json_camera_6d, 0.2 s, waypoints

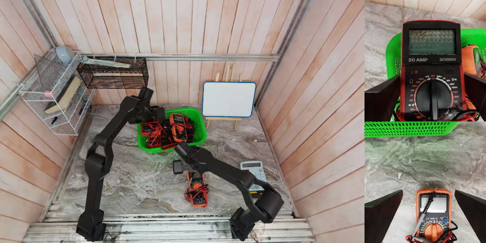R 49 222 876, -3 31 95, 99 -9 6, 86. L -166 -11 954, 13 23 96, 99 -14 -10, 82. Camera 907, 0 -63 -78
{"right": {"position": [0.049, 0.222, 0.876], "rotation": [-0.108, -0.945, 0.309, 0.994, -0.094, 0.058], "gripper": 0.086}, "left": {"position": [-0.166, -0.011, 0.954], "rotation": [-0.108, -0.964, 0.243, 0.985, -0.136, -0.102], "gripper": 0.082}}

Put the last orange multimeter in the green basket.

{"right": {"position": [0.050, 0.227, 0.874], "rotation": [-0.109, -0.942, 0.317, 0.994, -0.094, 0.060], "gripper": 0.086}, "left": {"position": [-0.162, -0.010, 0.953], "rotation": [-0.103, -0.965, 0.243, 0.986, -0.131, -0.105], "gripper": 0.042}}
